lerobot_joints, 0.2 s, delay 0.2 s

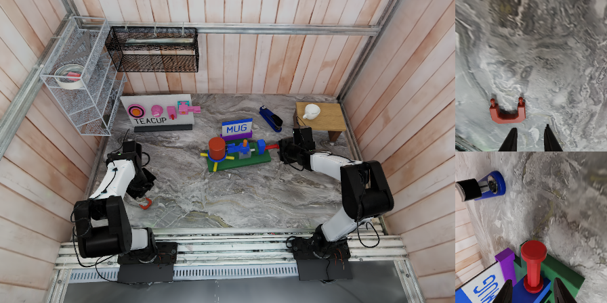R joints 11 92 45 2 -9 90, 396 -201 72, 64 28 -71, -71 -14 -69, 39. L joints 7 76 45 -56 0 -43, 212 334 61, 6 2 -100, 77 -64 4, 24. Camera -180 50 950, 54 -3 -84, -3 -100 2
{"right_j1.pos": 10.9, "right_j2.pos": 92.2, "right_j3.pos": 45.4, "right_j4.pos": 1.7, "right_j5.pos": -8.8, "right_j6.pos": 90.3, "right_grip.pos": 42, "left_j1.pos": 7.4, "left_j2.pos": 76.1, "left_j3.pos": 45.4, "left_j4.pos": -55.5, "left_j5.pos": 0.1, "left_j6.pos": -43.0, "left_grip.pos": 26}

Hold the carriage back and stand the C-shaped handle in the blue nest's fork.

{"right_j1.pos": 10.9, "right_j2.pos": 92.4, "right_j3.pos": 45.4, "right_j4.pos": 1.7, "right_j5.pos": -8.8, "right_j6.pos": 90.3, "right_grip.pos": 42, "left_j1.pos": 8.7, "left_j2.pos": 76.4, "left_j3.pos": 44.7, "left_j4.pos": -58.7, "left_j5.pos": 0.8, "left_j6.pos": -45.4, "left_grip.pos": 23}
